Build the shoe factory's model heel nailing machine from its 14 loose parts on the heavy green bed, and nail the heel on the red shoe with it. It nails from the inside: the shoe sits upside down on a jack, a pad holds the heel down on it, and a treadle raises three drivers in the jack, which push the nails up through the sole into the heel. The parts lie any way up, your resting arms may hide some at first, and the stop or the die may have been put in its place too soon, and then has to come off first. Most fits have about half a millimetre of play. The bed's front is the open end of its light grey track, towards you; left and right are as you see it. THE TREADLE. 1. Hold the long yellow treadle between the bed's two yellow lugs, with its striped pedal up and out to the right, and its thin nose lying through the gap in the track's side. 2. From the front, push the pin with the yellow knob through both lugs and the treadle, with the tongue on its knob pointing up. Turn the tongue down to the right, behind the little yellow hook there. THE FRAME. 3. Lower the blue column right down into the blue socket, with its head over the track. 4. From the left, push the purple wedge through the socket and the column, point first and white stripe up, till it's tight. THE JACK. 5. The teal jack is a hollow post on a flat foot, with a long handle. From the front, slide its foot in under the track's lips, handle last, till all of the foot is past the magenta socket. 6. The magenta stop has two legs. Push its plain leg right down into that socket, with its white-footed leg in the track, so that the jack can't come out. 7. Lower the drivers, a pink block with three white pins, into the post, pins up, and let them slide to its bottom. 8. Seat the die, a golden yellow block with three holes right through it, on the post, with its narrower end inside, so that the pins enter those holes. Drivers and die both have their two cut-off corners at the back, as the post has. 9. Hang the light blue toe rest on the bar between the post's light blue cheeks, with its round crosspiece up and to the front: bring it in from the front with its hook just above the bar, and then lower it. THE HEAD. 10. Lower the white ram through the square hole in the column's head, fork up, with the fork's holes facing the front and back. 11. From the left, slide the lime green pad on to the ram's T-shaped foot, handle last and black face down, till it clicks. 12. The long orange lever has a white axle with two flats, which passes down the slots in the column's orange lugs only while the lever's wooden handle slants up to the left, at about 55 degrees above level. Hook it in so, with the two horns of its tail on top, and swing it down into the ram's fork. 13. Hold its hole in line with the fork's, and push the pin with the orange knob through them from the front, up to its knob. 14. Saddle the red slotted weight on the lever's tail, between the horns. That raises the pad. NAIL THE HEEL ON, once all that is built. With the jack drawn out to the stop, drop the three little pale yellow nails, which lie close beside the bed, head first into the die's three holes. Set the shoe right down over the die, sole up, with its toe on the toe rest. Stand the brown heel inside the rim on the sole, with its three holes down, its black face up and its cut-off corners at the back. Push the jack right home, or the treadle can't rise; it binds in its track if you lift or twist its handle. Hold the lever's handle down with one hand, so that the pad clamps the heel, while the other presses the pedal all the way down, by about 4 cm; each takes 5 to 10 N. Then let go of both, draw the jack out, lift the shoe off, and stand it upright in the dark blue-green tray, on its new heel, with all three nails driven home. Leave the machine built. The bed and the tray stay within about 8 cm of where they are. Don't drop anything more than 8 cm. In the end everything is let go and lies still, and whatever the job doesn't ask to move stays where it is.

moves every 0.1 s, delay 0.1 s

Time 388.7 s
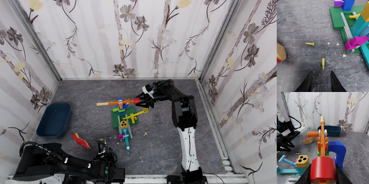C550 R496681382403508478478499598036 L453715323487560579599501515028

L503514509
L503512509
L502511508
L500511508
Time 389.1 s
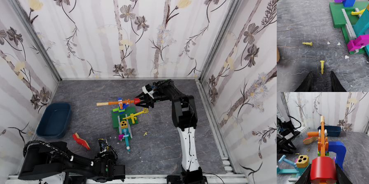C550 R496681382403508478478499598036 L454719325488560579599501514028

L499509507
L499507506
L499506505
L498505504
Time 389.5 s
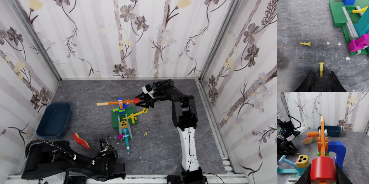C550 R496681382403508478478499598036 L454721327489560579599501514028

L498505504
L497504503
L497504503
L496504503
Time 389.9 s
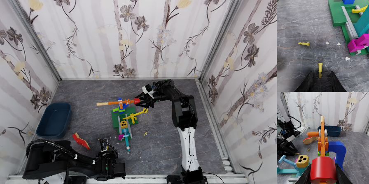C550 R496681382403508478478499598036 L454722327489560579599500513028

L496504504
L496503503
L499500503
L500499502
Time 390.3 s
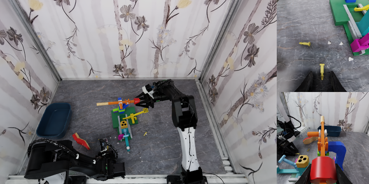C550 R496681382403508478478499598036 L453723327488560579599502514028

hold
hold
hold
hold
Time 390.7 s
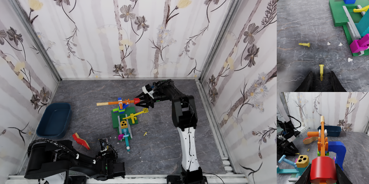C550 R496681382403508478478499598036 L454723328489559580599501513028

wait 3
L500501501
hold
L499501501
L500500500500500500471
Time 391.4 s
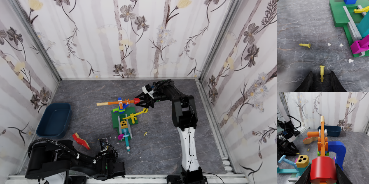C550 R496681382403508478478499598036 L453723328488559580599502514028

L500500500500500500472
L501500500500500499490
hold
hold
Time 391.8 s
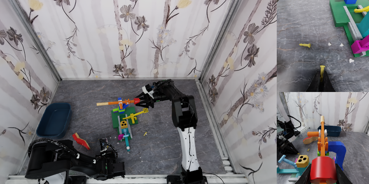C550 R496681382403508478478499598036 L453723328488559580599502514004

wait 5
R500498500
R500495500500500501490
R501495500500500501514
R500496500499501502508
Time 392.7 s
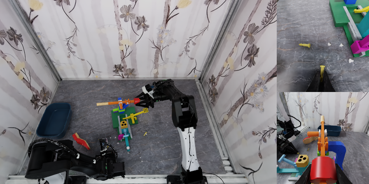C550 R496681382403509478478499598036 L453723328488559580599501514004

R500496499498501502507
R500495499498501503500
R500493498497501503500
R500491498497501504500
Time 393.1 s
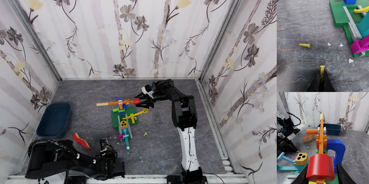C550 R496682382403511478478497597043 L453723328488559580599501514004

R500491498497501504500
R506486499501501503500 L500493500
R511481500505501503500 L500486500
R513463496511501502500 L500476501
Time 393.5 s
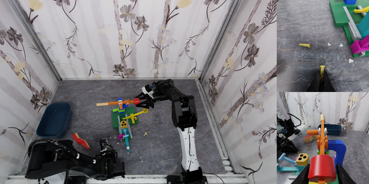C550 R496681382403510478477498597043 L453723328488559580599501514004

R513450491515501502500 L501469501
R514448484515501501500 L504470504
R514442478517501500500 L506475505
R514446475516500498500 L506480506499500503496
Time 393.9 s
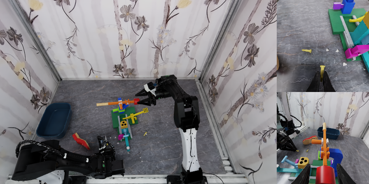C550 R498669380403510479478486596043 L454715329490559580599499514004

R511465481511500497500 L505487504499500503496
R512474480509500496500 L505490503
R513477475508501494500 L503493501
R516471468510501493500 L503494501
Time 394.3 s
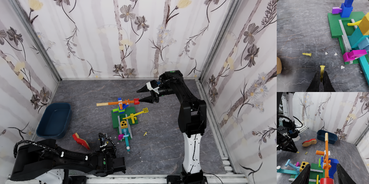C550 R500657374403513480478474594043 L454712330488558580599502514004

R513473474510501495500 L504494501
R514478473510501494500 L505494501
R515489469507501492500 L505495500
R517492463507501490500 L504497500
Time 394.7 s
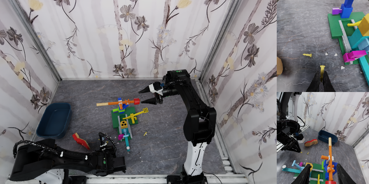C550 R504648364403518482477466591043 L455711330487558580599502514004

R514491472507501491500
R515500471504501490500
R517513469499501487500
R519522466496502485500
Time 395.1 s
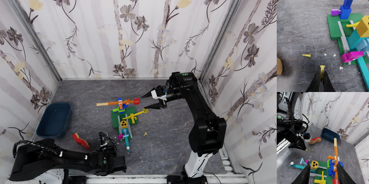C550 R507646354405526483475463589043 L455710331488558580599502514004

R519527469492502484500
R519532471487503483500
R515528482487503486500
R513533494490504487500
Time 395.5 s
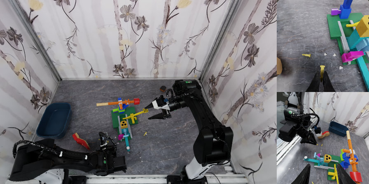C550 R512654345409536482472474592043 L455710330488559580599502514004

R511536505494504488500
R511543511497504488500
R509533513501504491500
R509535517501504491500
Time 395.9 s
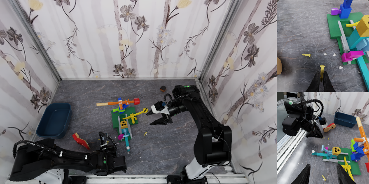C550 R514664343412543480472486595043 L455711330488559580599502514004

R508539521501504491500
R509547524499504491500
R508538520499503492500
R508538521500503493500
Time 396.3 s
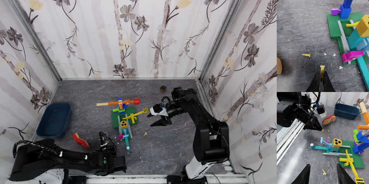C550 R515674347415549482473489596043 L455711330488559580599502514004

R507539521500503493500
R507546522499504493500
R507537518499503494500
R507535518500503494500
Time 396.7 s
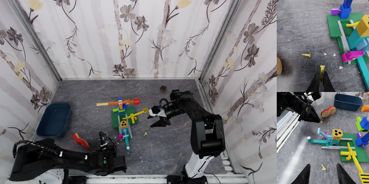C550 R516686351417552481475494597043 L455711330488559580599502514004

R507531518501503495500
R506533516499503495500
R506532514499502495500
R506527513499502496500
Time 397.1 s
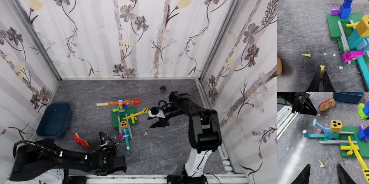C550 R517694354418554482476496597043 L455711330488559580599502514004

R506522511500502496500
R506519509500502497500
R506517508500501497500
R505517507499501497500
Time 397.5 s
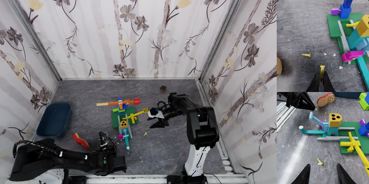C550 R517699356418555482477497597043 L455711330488559580599502514004

R505516507499501497500
R505515507499501497500
R505513507500501497500
R505510506500501497500
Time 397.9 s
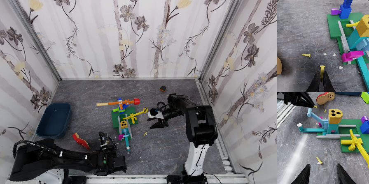C550 R517702357419555481477499597043 L455711330488559580599502514004

R505508506501501497500
R505506505
R505506505
R505506504
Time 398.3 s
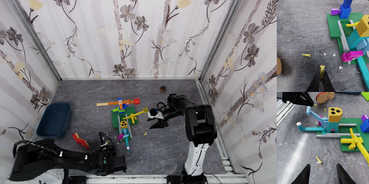C550 R517703357419556481477499597043 L455711330488559580599502514004

R505506504
R504505504
R503504503
R501502502
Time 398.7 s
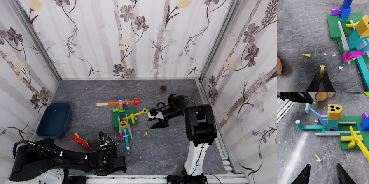C550 R518704358420557482477499597043 L455711330488559580599502514004

hold
hold
hold
L495498500498504507496
L491496500497508514496
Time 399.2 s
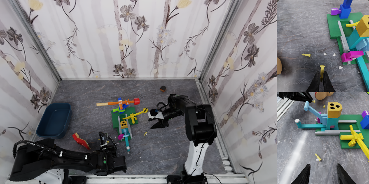C550 R518705358420558482477499597043 L455710330488559580599502514004

L491493501495512520496
L490493503494513524496
L492493503493514527496
L495492504492515528496
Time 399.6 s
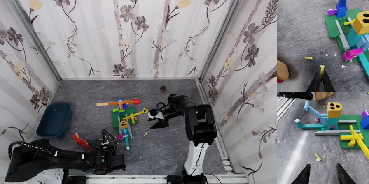C550 R518705358420558482477499597043 L454708331487560579599516504004

L497491503492516528496
L496491504491516528496
L497491504491516528496
L497490504491516528496
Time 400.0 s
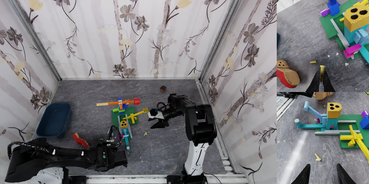C550 R518705358420558482477499597043 L455704333485561578592538488004

L499490504491516528496
L499491504490516528496
L498492505490516528496
L498493505489516529496
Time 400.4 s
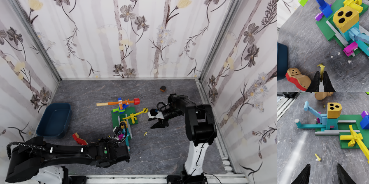C550 R518705358420558482477499597043 L458698335483563576578555472004

L498494505489517529496
L500494505489517528496
L500494505489517528496
L501494506488517527496
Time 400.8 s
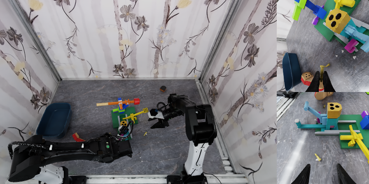C550 R518705358420558482477499597043 L459694337481564574558568456004

L501494506488518527496
L501494506488518527496
L502494506488518527496
L503494507488518526496
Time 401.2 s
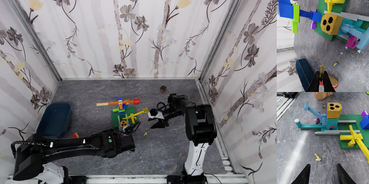C550 R518705358420558482477499597043 L462689340478566572534574442004

L502494507488518526496
L502495507487518525496
L503495507487518525496
L503496508487518525496
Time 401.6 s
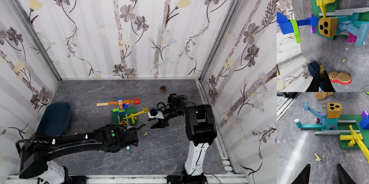C550 R518705358420558482477499597043 L465685343476568570507573432004

L503496508487518525496
L503497508486519525496
L504497509486519524496
L504498509486519524496
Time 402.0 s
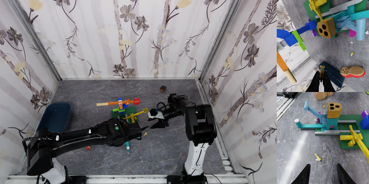C550 R518705358420558482477499597043 L468682346474570567480564426004

L505500509486519523496
L505501509486519523496
L505503510485519523496
L506503511485520523496
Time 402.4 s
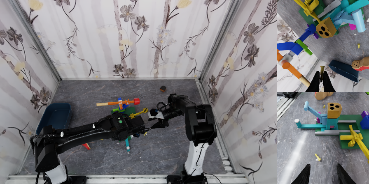C550 R518705358420558482477499597043 L471679350473571565455550426004

L507506512485520522496
L508509512485520522496
L511515514485520521496
L513521516485520521496
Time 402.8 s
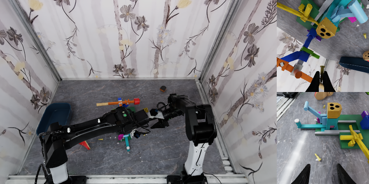C550 R518705358420558482477499597043 L475678354471573562434532432004

L511528513488516517496
L507530508490511512496
L505528505493507508496
L505526504495505505496
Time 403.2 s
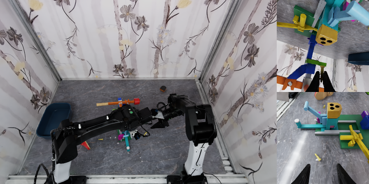C550 R518705358420558482477499597043 L478684358469574559421515441004

L503523503496503503496
L500524502496501503496
L498524501497500503496
L498525500497500503496
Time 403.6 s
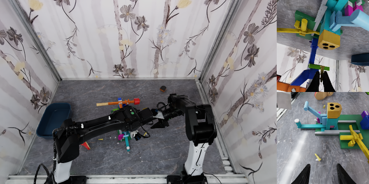C550 R518705358420558482477499597043 L480686359471575560419513443004

L497526500497499503496
L498525500497499502496
L498523500497499502496
L497520500497499502496
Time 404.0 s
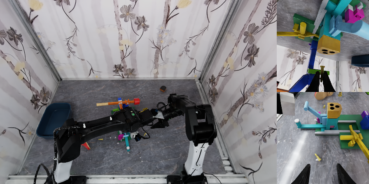C550 R518705358420558482477499597043 L480689359470575560418513444004

L497518500497499502496
L497517500497499502496
L496517499497499503496
L496516499497499503496
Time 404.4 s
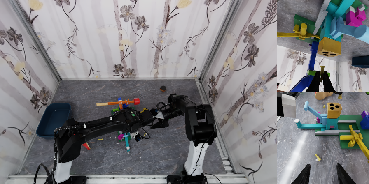C550 R518705359420558482477499597043 L481690359471575560419514444004

L495516499497499503496
L496514499497499503496
L498508499
L500503500
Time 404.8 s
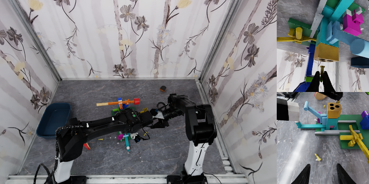C550 R518705359420558482477499597043 L479694359468575558419510443004

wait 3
L500500500499499499496
L500502501498497499496
L500502501498497499496
hold
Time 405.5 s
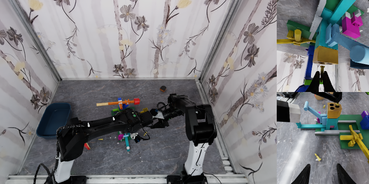C550 R518705359420558482477499597043 L479695359468576556419509442004

L501499500
L500498500
hold
L500499500
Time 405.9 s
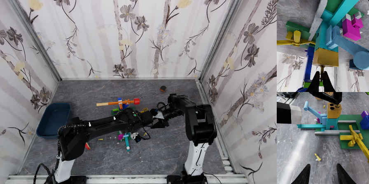C550 R518705359420558482477499597043 L479696359467577555420509441004

hold
L500500500
hold
L500501500
hold
L500503500
L500504500
L500505500
L500506500
L500506500
L499506500
L499505500
L499505500
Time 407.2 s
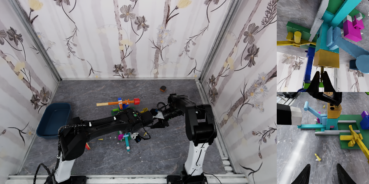C550 R518705359420558482477499597043 L480697359468577555420509440004

L499505500
L499505500
L499504500
L499502500
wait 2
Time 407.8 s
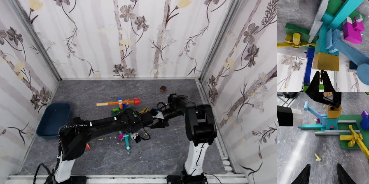C550 R518705359420558482477499597043 L479698359467577555420509440004

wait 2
L500499500500500500516
L500499500500500500516
L500499500500500500512
hold
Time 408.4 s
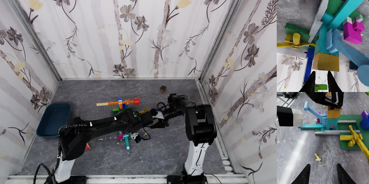C550 R518705359420558482477499597043 L479698359467577555420509440019

hold
hold
L502489495
L503479491
L502465487500500499500
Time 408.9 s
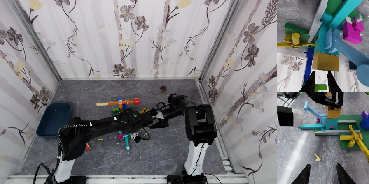C550 R518705359420558482477499597043 L479698359467577554421508440019

L502455485500500497500
L501457485500500497500
L492453484500499495500
L484450484500498493500
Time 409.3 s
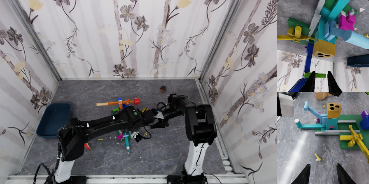C550 R518705359420558482477499597043 L479690357466577554421508439019

L479447484500498492500
L476447484499497490500
L474450484498496489500
L472455486498495489500
